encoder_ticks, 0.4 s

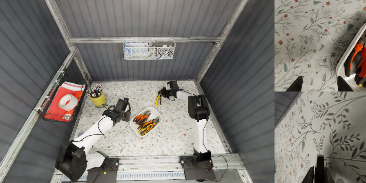R joints 7 136 96 -9 -28 40, 566 -145 28, 50 55 -67, -16 -70 -69, 15. L joints -28 75 53 -36 -7 -8, 297 164 135, 50 -15 -85, -31 -95 -2, 52. Camera -89 76 884, 62 -1 -78, -2 -100 -1
2132,3596,3142,1949,1730,2501,15,1727,2904,2649,1635,1972,1958,52

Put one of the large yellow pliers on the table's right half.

2127,3597,3127,1994,1710,2495,0,1627,3056,2830,1452,1967,1903,39
